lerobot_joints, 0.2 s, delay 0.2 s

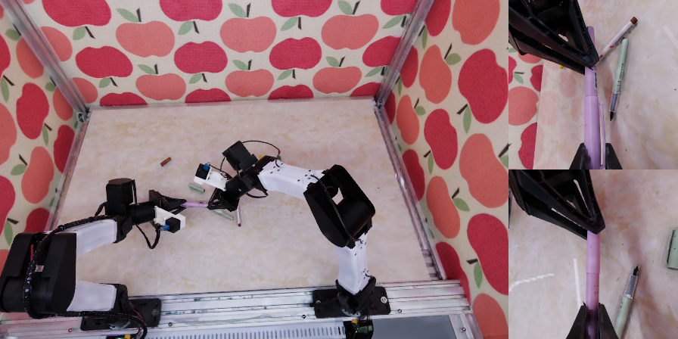R joints 40 112 74 -23 -39 -21, 275 66 80, -12 72 -68, 92 -17 -35, 10. L joints -4 82 24 13 50 97, 283 155 74, 39 -80 -46, -63 13 -77, 16. Camera -137 -44 913, 53 -2 -84, -5 -100 -1
{"right_j1.pos": 40.0, "right_j2.pos": 112.2, "right_j3.pos": 74.1, "right_j4.pos": -22.9, "right_j5.pos": -39.0, "right_j6.pos": -20.7, "right_grip.pos": 11, "left_j1.pos": -4.0, "left_j2.pos": 81.6, "left_j3.pos": 24.1, "left_j4.pos": 12.7, "left_j5.pos": 49.8, "left_j6.pos": 97.4, "left_grip.pos": 17}

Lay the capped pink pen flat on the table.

{"right_j1.pos": 40.0, "right_j2.pos": 112.3, "right_j3.pos": 74.3, "right_j4.pos": -22.1, "right_j5.pos": -39.0, "right_j6.pos": -20.4, "right_grip.pos": 0, "left_j1.pos": -4.3, "left_j2.pos": 81.5, "left_j3.pos": 24.2, "left_j4.pos": 12.6, "left_j5.pos": 50.9, "left_j6.pos": 97.2, "left_grip.pos": 39}
